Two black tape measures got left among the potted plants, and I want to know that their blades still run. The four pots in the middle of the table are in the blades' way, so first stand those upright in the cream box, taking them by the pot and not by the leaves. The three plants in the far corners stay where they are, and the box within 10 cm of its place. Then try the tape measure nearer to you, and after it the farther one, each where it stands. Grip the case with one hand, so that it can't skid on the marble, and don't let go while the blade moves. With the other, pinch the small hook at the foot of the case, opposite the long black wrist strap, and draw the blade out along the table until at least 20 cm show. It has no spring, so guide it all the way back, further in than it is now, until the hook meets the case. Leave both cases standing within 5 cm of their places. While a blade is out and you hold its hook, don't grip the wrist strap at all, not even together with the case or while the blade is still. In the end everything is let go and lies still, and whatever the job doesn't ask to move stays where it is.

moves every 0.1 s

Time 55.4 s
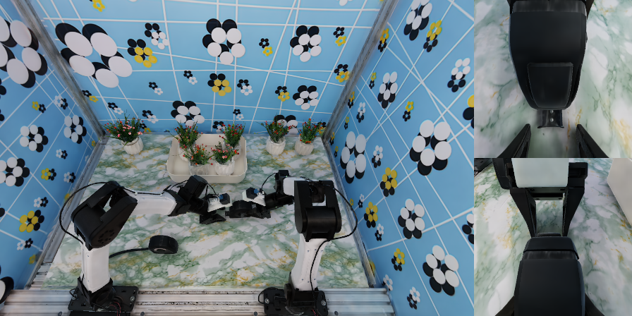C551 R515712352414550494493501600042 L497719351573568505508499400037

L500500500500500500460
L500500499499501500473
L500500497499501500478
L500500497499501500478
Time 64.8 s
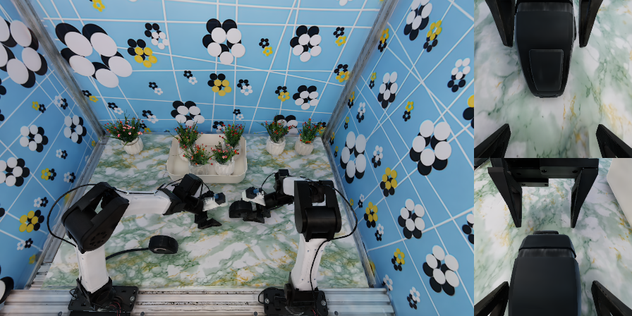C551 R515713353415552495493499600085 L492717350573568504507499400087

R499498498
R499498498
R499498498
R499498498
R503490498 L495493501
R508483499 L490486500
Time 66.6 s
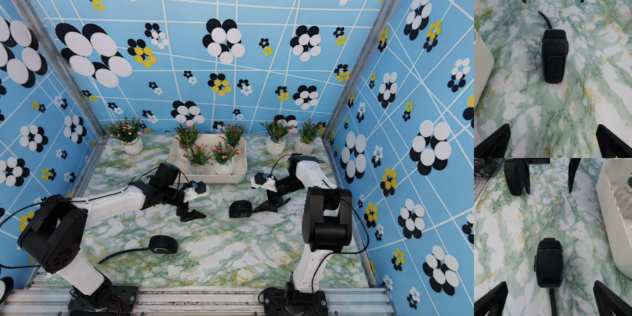C551 R524692354420560494493501600088 L479699350578563507509499400087

R507498497501500497500 L500500496
R506498497501500497500 L500500497
R505499497 L501500498
R503499498
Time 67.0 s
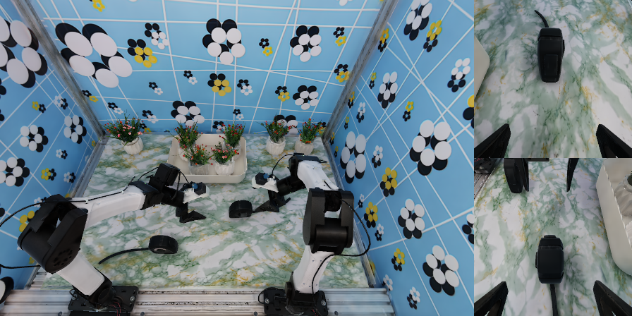C551 R525691354421561494493501600088 L479699349578563504507498400087

R501500499
R501501499 L501499502
L501499502
L501499502
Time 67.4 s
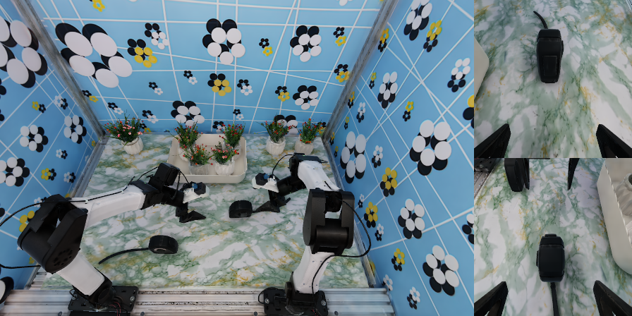C551 R526691353422562494493500600088 L479699349578563504507498400087

hold
hold
hold
hold
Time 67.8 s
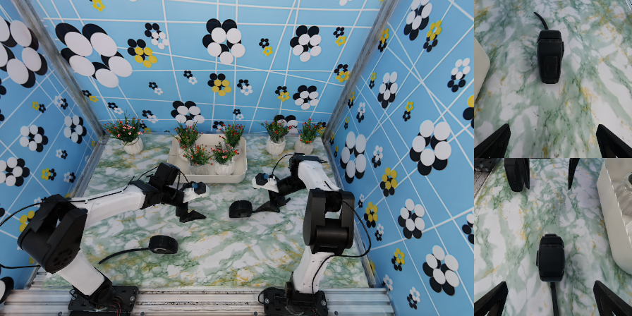C551 R526691353422562494493500600088 L479699349578562504507498400087

hold
hold
hold
hold
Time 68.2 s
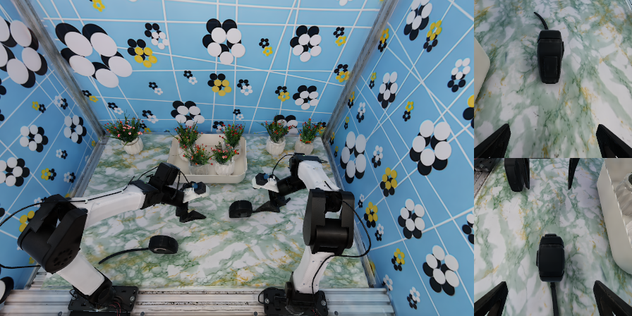C551 R526691353422562494493500600088 L479699349578562504507498400087

hold
hold
hold
hold
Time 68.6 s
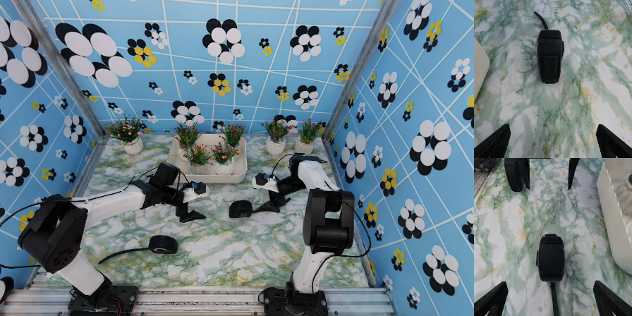C551 R526691353422562494493500600088 L479699349578562504507498400087

done
